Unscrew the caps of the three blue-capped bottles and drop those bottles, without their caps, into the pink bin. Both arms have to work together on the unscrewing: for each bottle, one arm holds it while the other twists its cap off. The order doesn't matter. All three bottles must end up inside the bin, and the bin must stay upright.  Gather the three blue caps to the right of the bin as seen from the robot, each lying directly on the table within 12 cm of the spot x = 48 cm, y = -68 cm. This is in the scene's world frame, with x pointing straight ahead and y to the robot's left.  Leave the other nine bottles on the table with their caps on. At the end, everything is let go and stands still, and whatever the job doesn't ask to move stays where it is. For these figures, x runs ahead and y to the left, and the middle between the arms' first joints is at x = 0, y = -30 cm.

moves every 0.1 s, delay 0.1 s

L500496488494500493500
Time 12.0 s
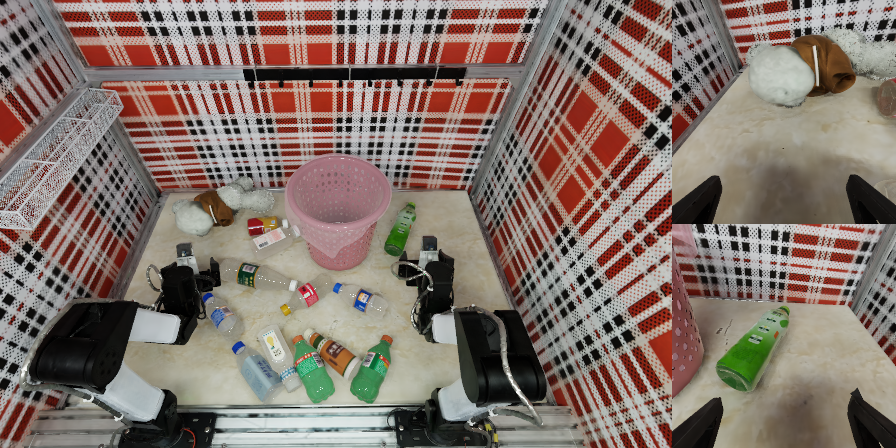C550 R559690383508529595599491494090 L399696379473533590596514524089

L501491476487500486500
L507485457476496474500
L512489442464492466500
L524506434451485463500
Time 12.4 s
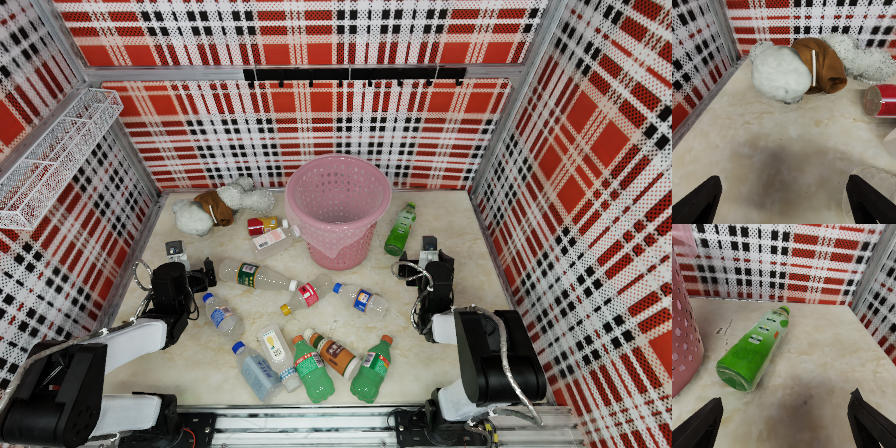C550 R559690383508529595599491494090 L401685372479544587597499524089

L534525423440480463500
L547537418434472468500
L557536416433465474500
L547532426443465484500
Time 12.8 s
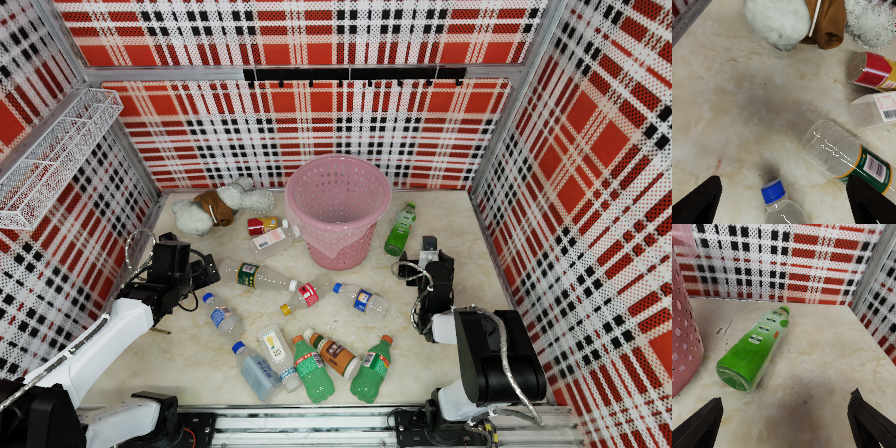C550 R559690383508529595599491494090 L415687361490583555590484541089

L528526437455467494500
L504516451472475500500
L494506468484483502500
L494499482492490502500
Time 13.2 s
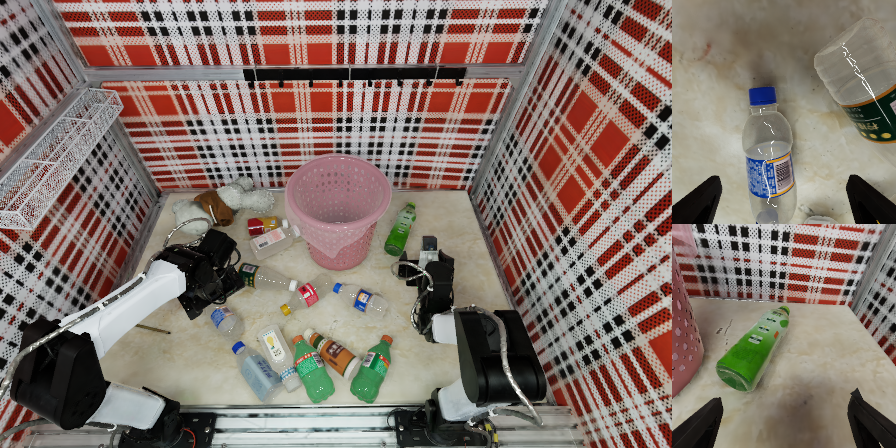C550 R559690383508529595599491494090 L423694348486597520576497565089

L497498489495495501500
L498497493497498501500
L499497495497499501500
L499497496
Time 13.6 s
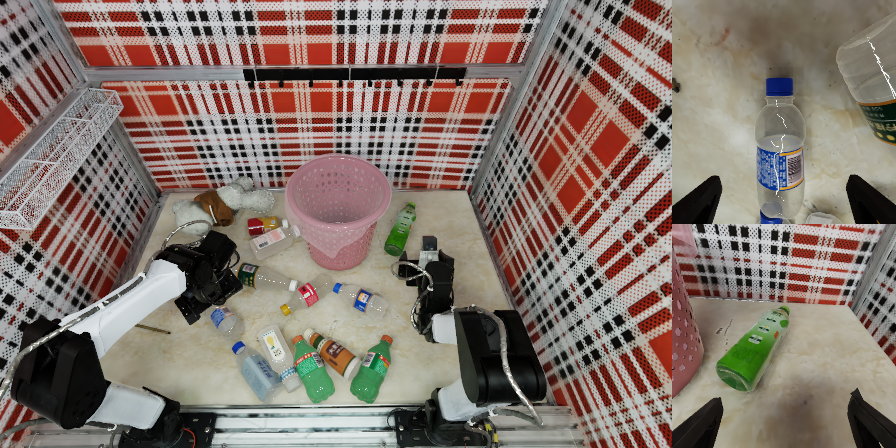C550 R559690383508529595599491494090 L423694346486597517573499568089

L499498497
L499501498
L500502499
L500502500
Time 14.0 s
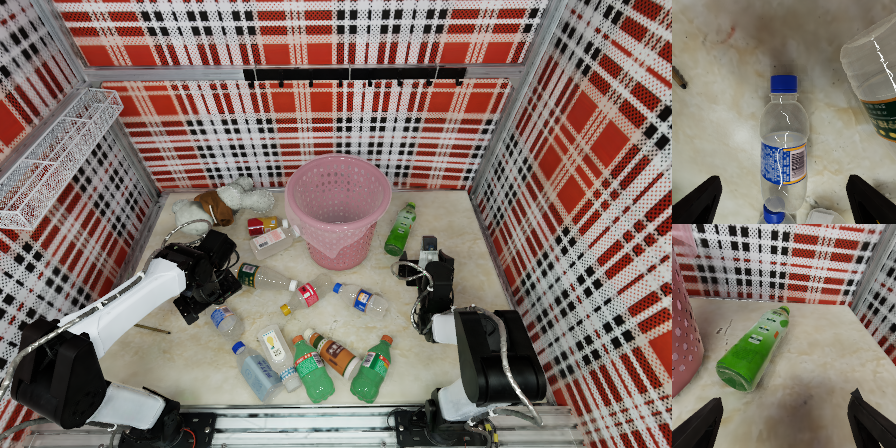C550 R559690383508529595599491494090 L423693345485598516573500568089

hold
hold
hold
L504506496501500500488
L507513492501500500488
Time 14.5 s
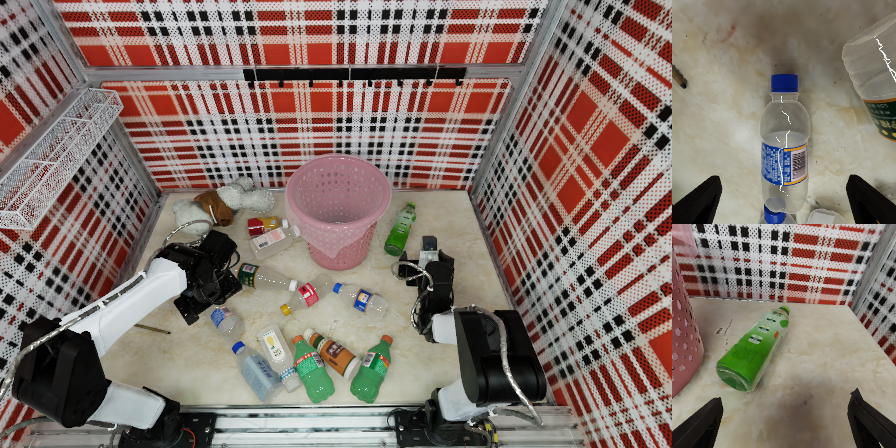C550 R559690383508529595599491494090 L423694345485598516573501568085

L508528490500499500493
L505540491
L500543499502498500500
L498543507503498500500
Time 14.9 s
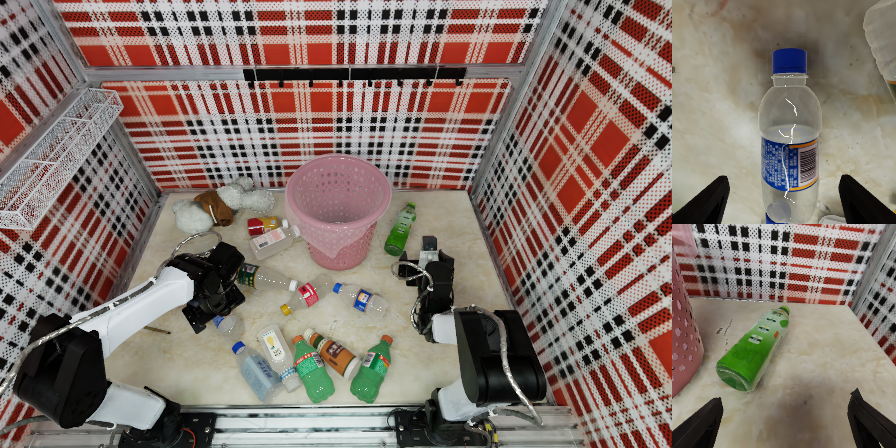C550 R559690383508529595599491494090 L425704340484598512574504567078

L498532511504498499500
L498523512505499499500
L498512509505499499500
L496507506503499500500
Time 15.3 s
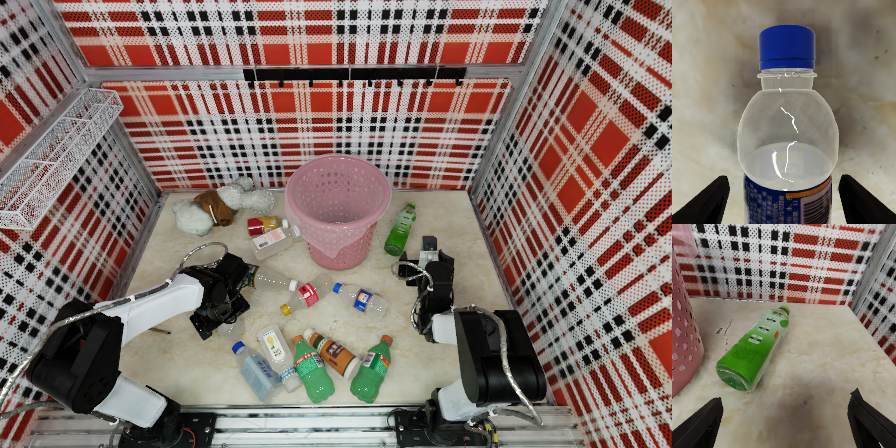C550 R559690383508529595599491494090 L426712343485598514574501568078

L495505503
L494505501
L494504500
L494504499
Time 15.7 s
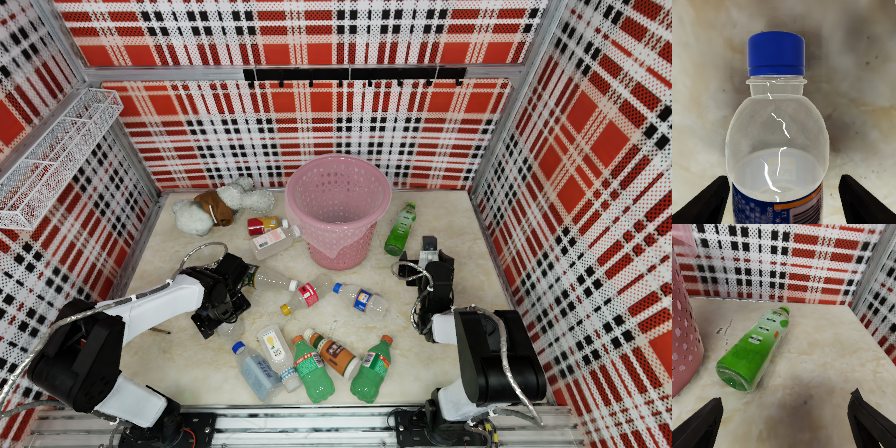C550 R559690383508529595599491494090 L426712344486598516573500568078

L495504499
L496503498
L497501500
hold
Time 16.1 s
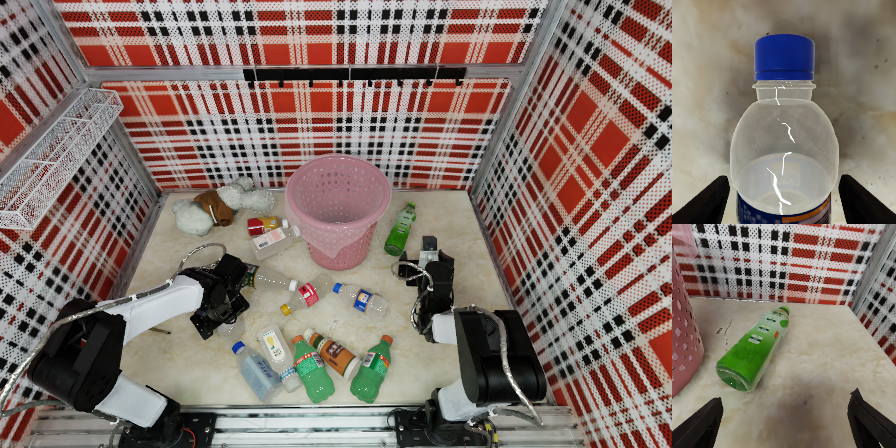C550 R559690383508529595599491494090 L425713343485598515573501568078

hold
hold
hold
hold
R500500500500500500482 L500500499500500500460
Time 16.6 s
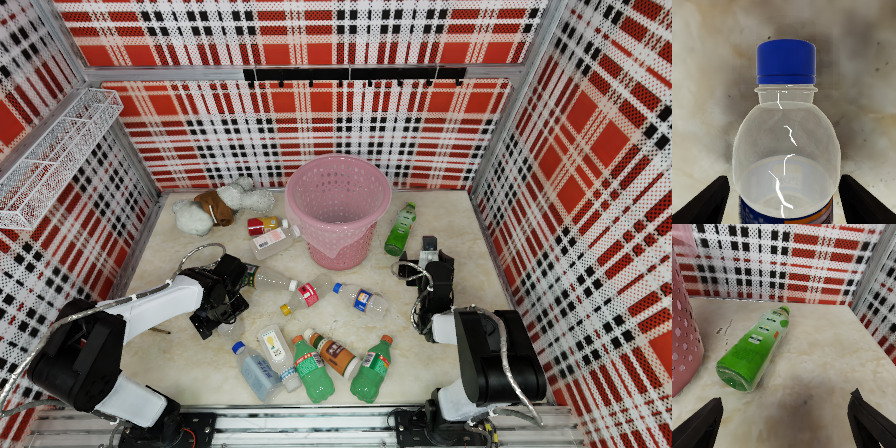C550 R559690383508529595599491494090 L424713343484598516573501568078

R500500500500500500482 L500500499500500500460
R500500500500500500491 L500500499500500500460
L501500500500500500460
L500500500500500500460
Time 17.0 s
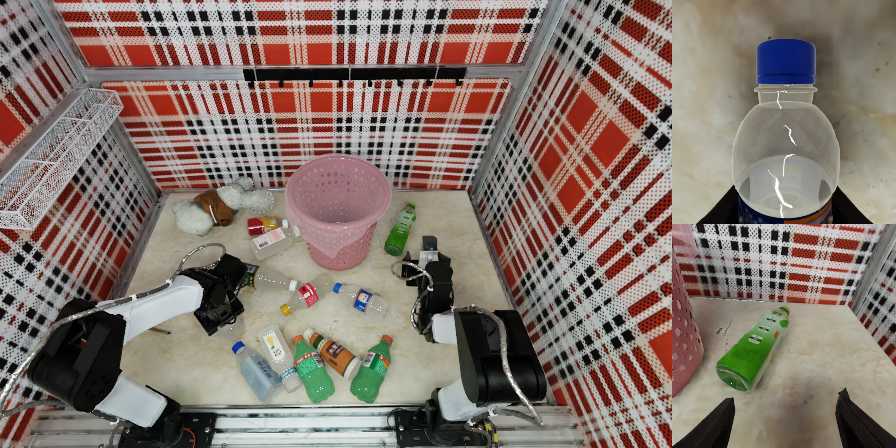C550 R559690383508529595599491494072 L424713343484598516573501568048

L500500499500500500460
L501486500
L500472500
L502445501499505499490
L503422503499510499490
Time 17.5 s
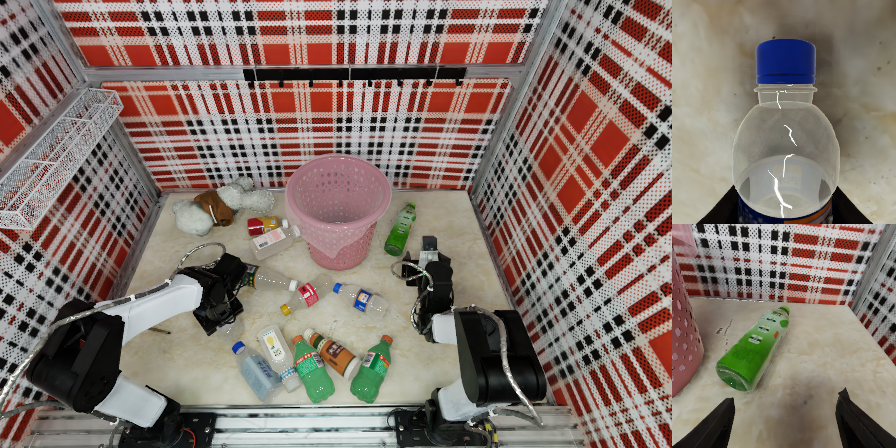C550 R559690383508529595599491494072 L424708343484598515574502568048

R492497495501498503500 L505428502495527499490
R485493491502495506500 L504447494488543501490
R464484478503488514500 L504470487483555503490
R445473468505482521500 L507478487482561502490
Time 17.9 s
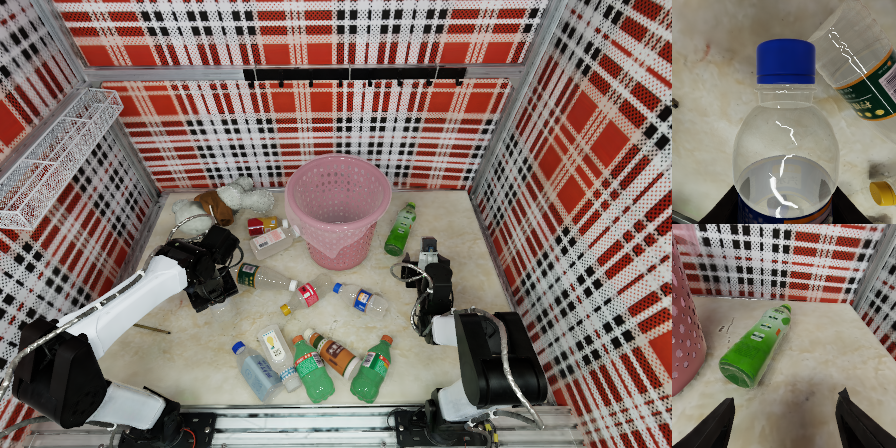C550 R557689380505529595600494497072 L426688347488598517591504542048

R431468461505477527500 L511481492484565500490
R427472459502476530500 L514481496486566497490
R426482459497475531500 L517482498489568495490
R425488459493474531500 L519482499490568494490
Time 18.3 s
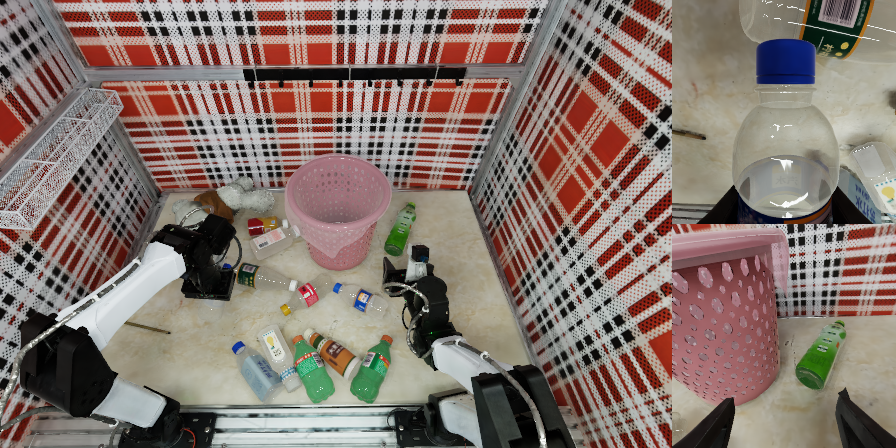C550 R534677368474518595596519523072 L428684346494600508598507481048

R426491460490474530500 L520483500492568492490
R426491461488474529500 L522483501493568491490
R425491462487474529500 L522484501495568489490
R424490464486473528500 L523484500496568488490
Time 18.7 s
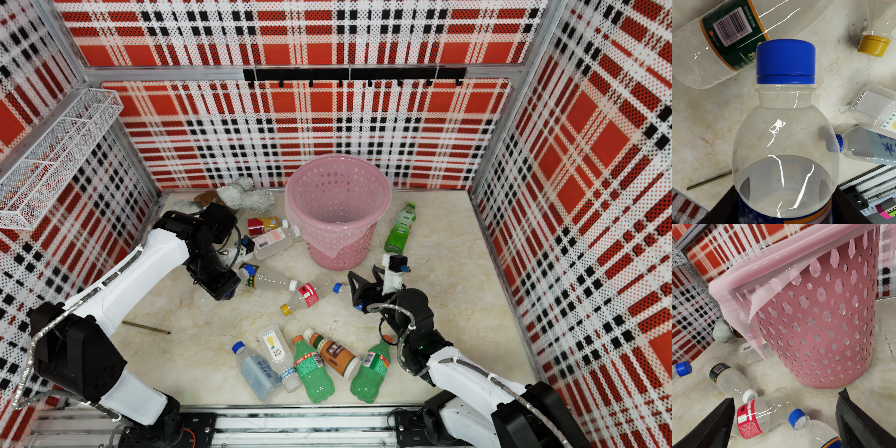C550 R510675355443516581577546545072 L432680348502600502566500425048

R422488468486473528500 L524484500498567487490
R421481471487474529500 L525484501499567486490
R422474474488475529500 L526485500500565485490
R424471474489475529500 L526485500501564484490
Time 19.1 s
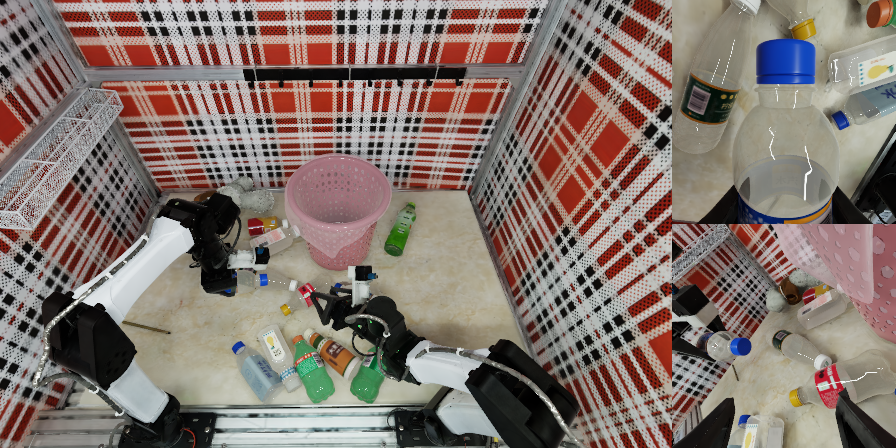C550 R485680345421517559552569550072 L437677350509600497509496400048

R441471480492480525500 L523487498501552485490
R456472484494484520500 L520489496501541487490
R476473490498491515500 L516491495499526489490
R487476494500494511500 L513492494498515492490
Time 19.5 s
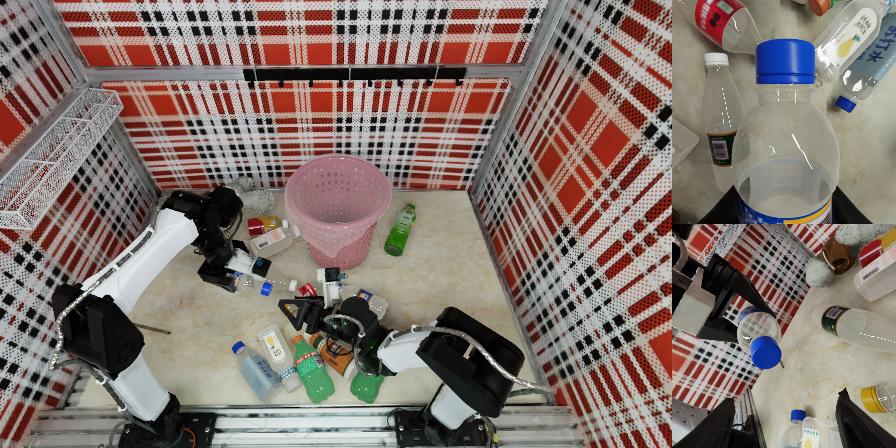C550 R470677340411508544531581549072 L440675351515599493466499406048

R493481496501497508500 L512493495498508493490
R495486498501498506500 L511493495498504494490
R495488498501498504500 L510493496498503494490
R495489498502498504500 L510493496498502494490
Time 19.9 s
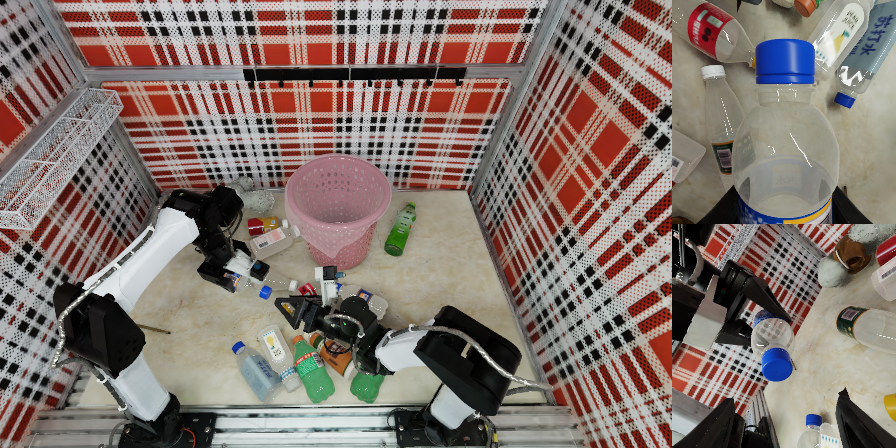C550 R469675339410505543528583549072 L441675351516598492460499408048

R496491498502498503500 L508495497498501495490
R497494498 L506497497498500496490
R498497499 L503499498
hold
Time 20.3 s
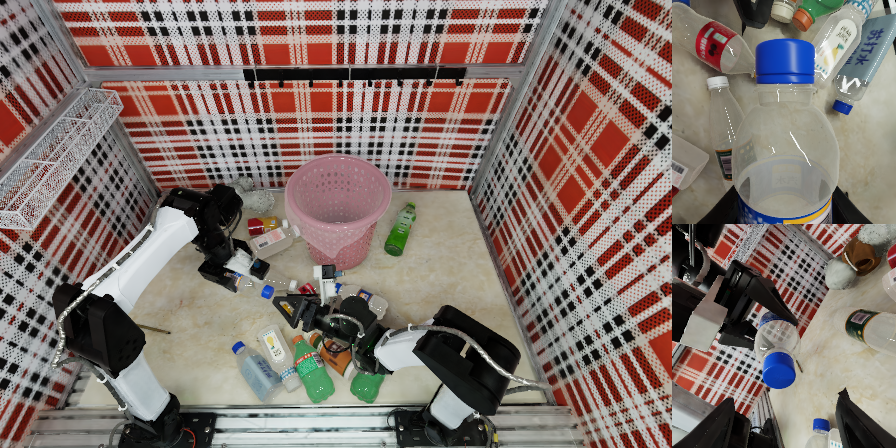C550 R468673339409502541524583550072 L443673350520598491459500409048

hold
hold
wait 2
R495499503
R489497506
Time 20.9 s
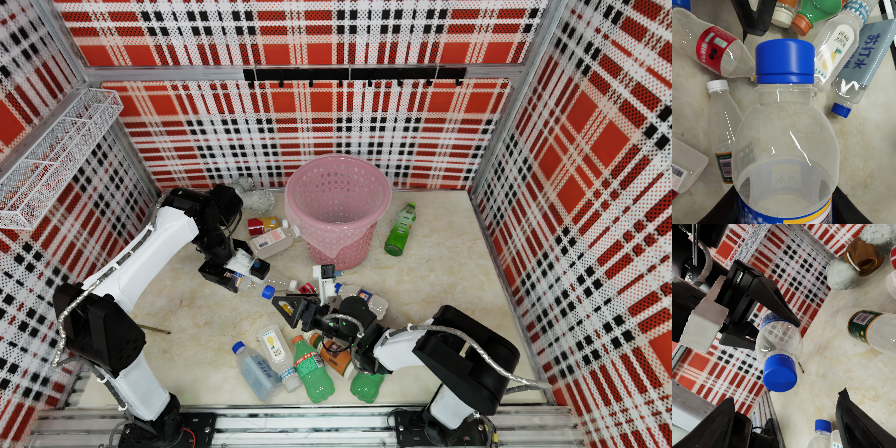C550 R468672339409501541524583551072 L443673350521597490459499409048

R484496509
R482498510499500500500
R486503509
R490506506498501498500
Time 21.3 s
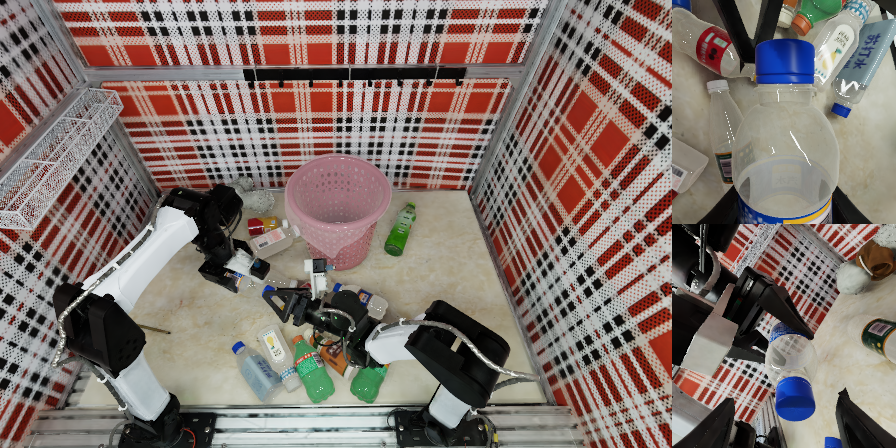C550 R462669342408498540521583552072 L443673350521597490459499409048

R496506504498501498500
R499505502498501498500
R501506503498502498500
R501506503498502498500
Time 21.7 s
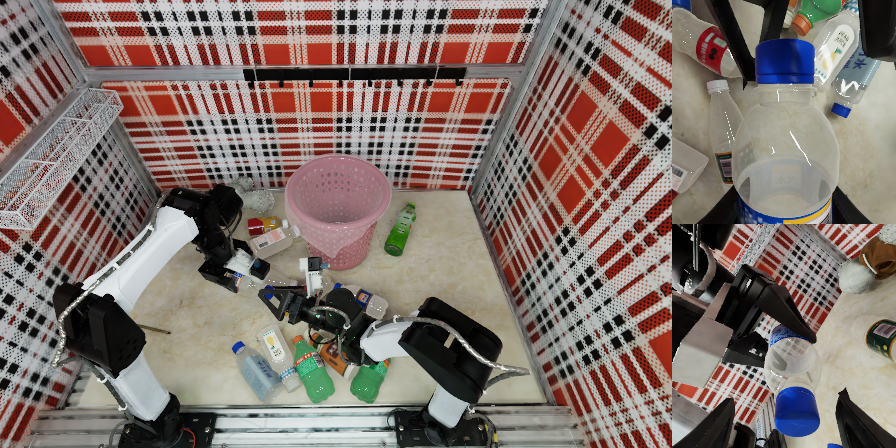C550 R460669342408498539521583552072 L443673350521597490459499409048

R501506503498502498500
R501506503498502498500
R501505502498501498500
R501504502
R500502502
hold
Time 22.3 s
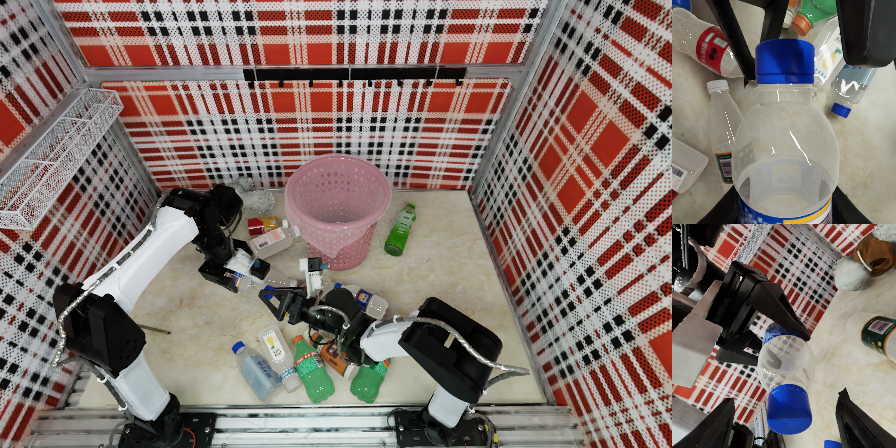C550 R461671342408501540523583551072 L443673350521597490459499409048

hold
hold
hold
hold
R501499500500501500460
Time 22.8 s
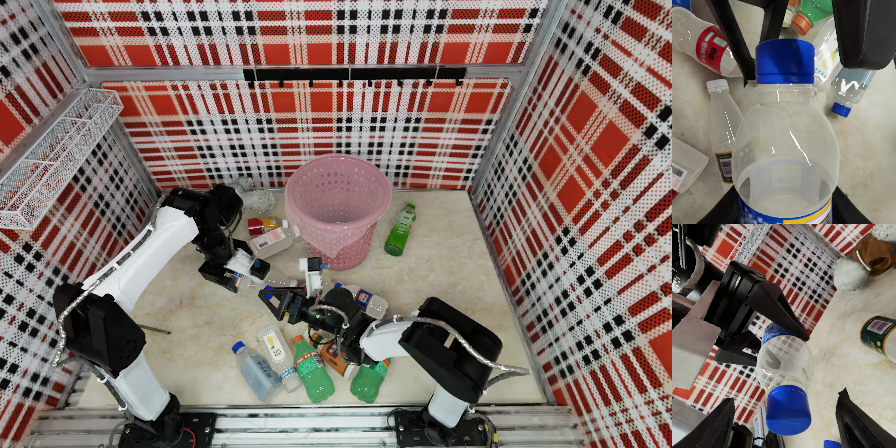C550 R460671342408501540523583551072 L443673350520597490459499409048

R501500500500500500460
R501500500500500500460
R501499500501500500467
R500498499501500501471
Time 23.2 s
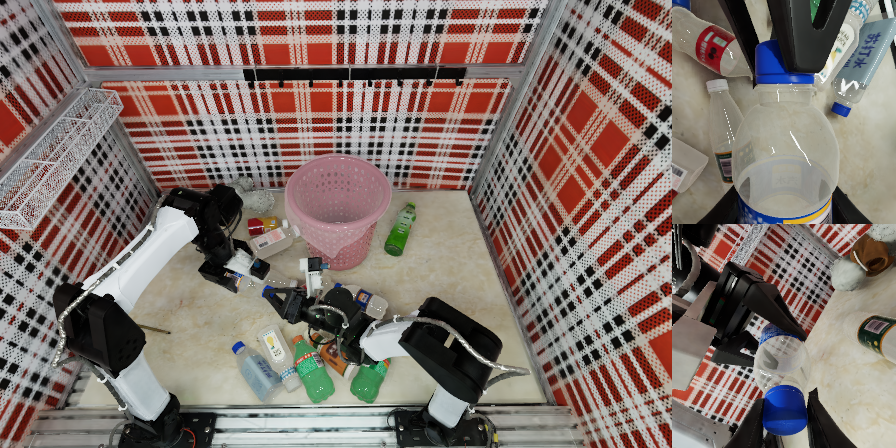C550 R461671342409501541524583550029 L443673350520597490459499409048

R500498499501500501471
R500498499501500501471
R500498499522500491490
R500498499544500481490
R500498499562500473490
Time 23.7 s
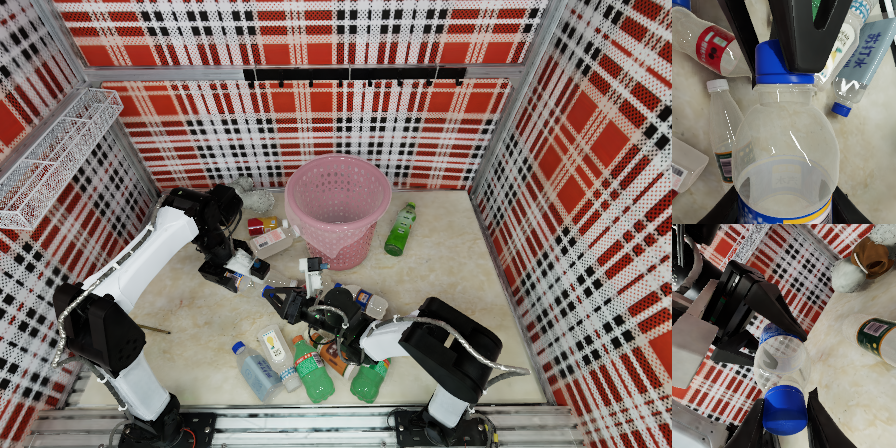C550 R461671343409501541528575560029 L443673350520597491459500409048

R500498499572500468490
R501499499576501466490
R501499498578500465490
R502499498579500464490
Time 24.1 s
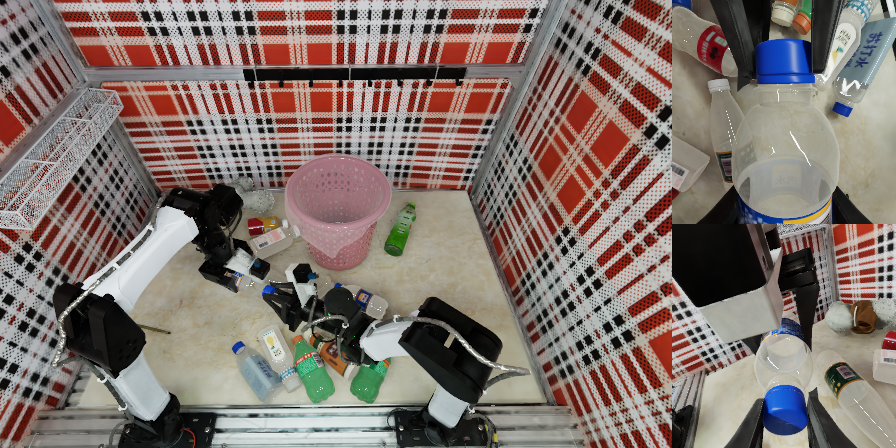C550 R461671343409501541541510591029 L443673350520597491459500409048

R503498498579501464490
R504498496579500464490
R505498496579500464490
R506498496579500464490 L502499498
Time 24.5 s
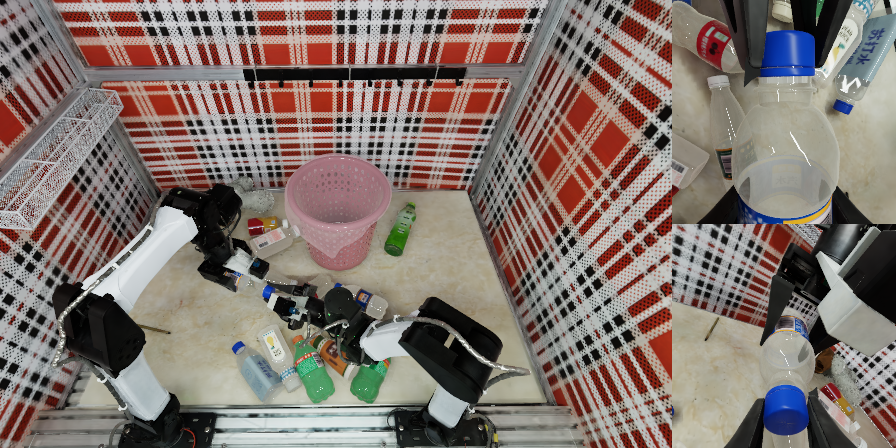C550 R461671343409502541530434569029 L442673350519598491460500408048

R505497496579500464490 L503499498
R509498493558500474490 L503499498
R513498491536500484490 L502500498
R518498489519499492490 L502500499
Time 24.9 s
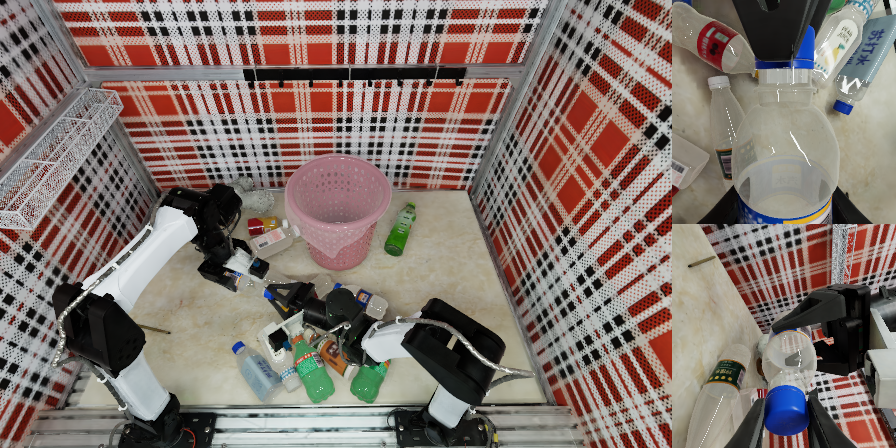C550 R462671341409501541506402517029 L443673350520598491460500408048

R521498488510499496490 L501500499
R515498491505499498490
R509498493503499499490
R503499495
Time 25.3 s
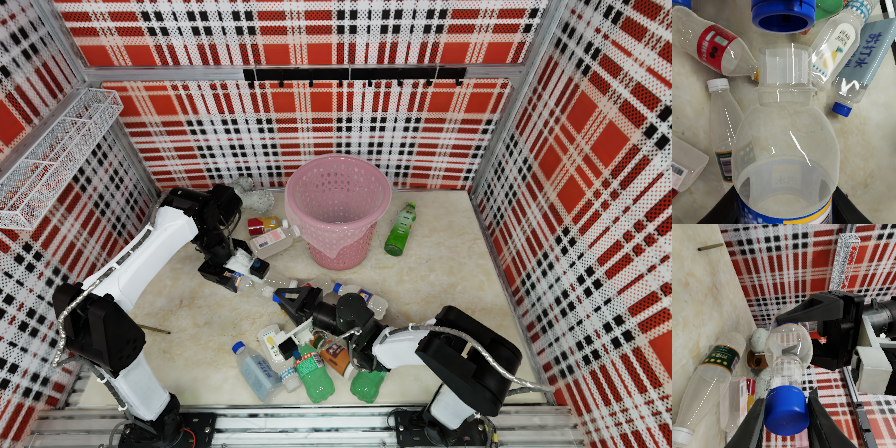C550 R467670340409501542503400509029 L443673350521597490460500409048

R503501496
R503501496
R503501496
R502501496
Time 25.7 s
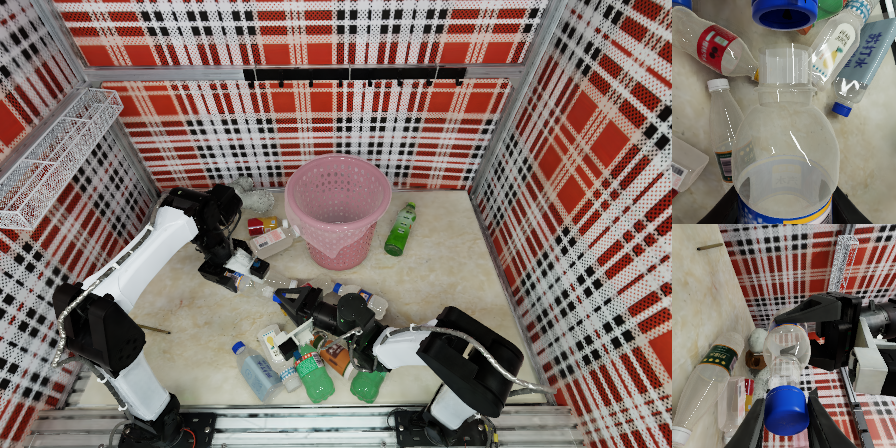C550 R467670339409501541503400508029 L443673350521597490460500409048

R502500498
R501501499
hold
R500502500
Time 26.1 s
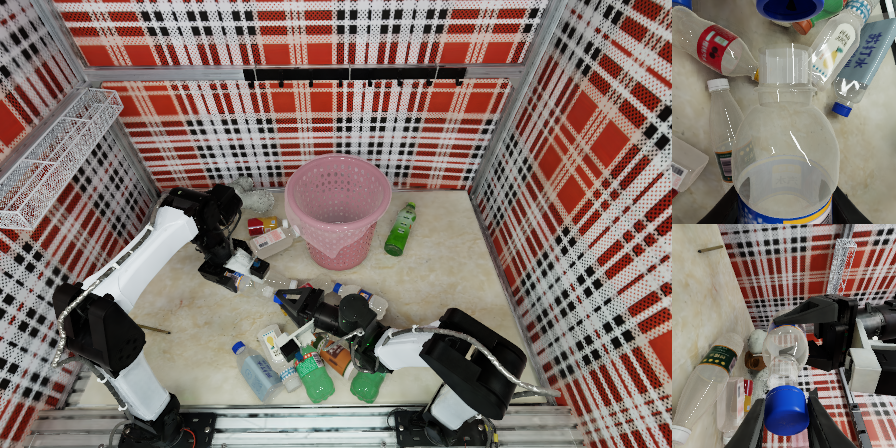C550 R468670339409500540503400508029 L443673350521597490460500409048

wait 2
R514502501494503499490 L502495502502498500490
R527502502488507498490 L505489503503495500490
R553502504477514497490 L513475507508489499490
R570504506468520497490 L519461511512483498490
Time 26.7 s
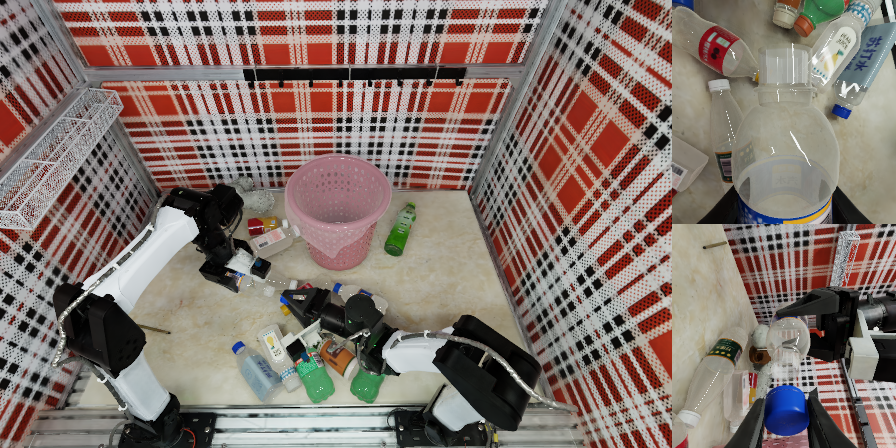C550 R475668338411504545503401514029 L445672350521597492463501407048

R582513507461525497490 L522450513515478496490
R584527507455527496490 L522444514516474494490
R584541506449528495490 L521442514515471492490
R585546504446529496490 L521442515515469490490
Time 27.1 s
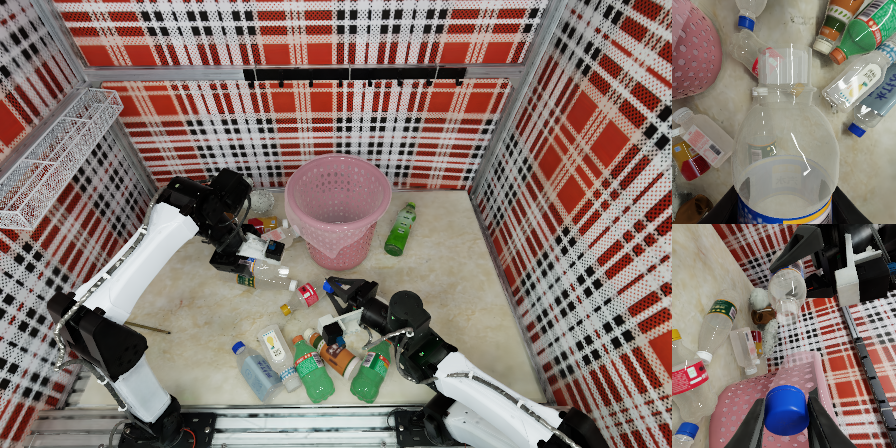C550 R504663343426516566514409538029 L454657354526596511482516403048

R584537504447530500490 L522446519514468487490
R581529502449530505490 L523450523513468485490
R576526507451532509490 L527454531513467481490
R571527511451533513490 L531457539514467478490
